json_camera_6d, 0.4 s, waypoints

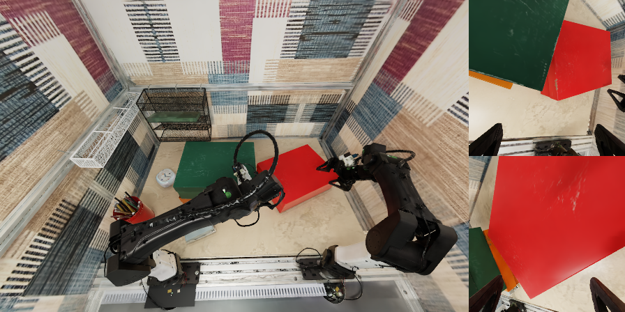R 405 87 706, -43 19 88, 70 69 19, 92. L 86 130 560, 35 7 93, 81 -53 -26, 93. Camera 796, -1 -63 -78
{"right": {"position": [0.405, 0.087, 0.706], "rotation": [0.572, -0.701, 0.425, 0.700, 0.688, 0.193], "gripper": 0.092}, "left": {"position": [0.086, 0.130, 0.560], "rotation": [-0.475, -0.845, 0.244, 0.808, -0.529, -0.259], "gripper": 0.093}}

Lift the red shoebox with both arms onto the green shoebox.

{"right": {"position": [0.441, 0.013, 0.752], "rotation": [0.303, -0.876, 0.376, 0.760, 0.460, 0.459], "gripper": 0.091}, "left": {"position": [0.176, 0.136, 0.621], "rotation": [-0.612, -0.786, 0.084, 0.742, -0.608, -0.282], "gripper": 0.093}}
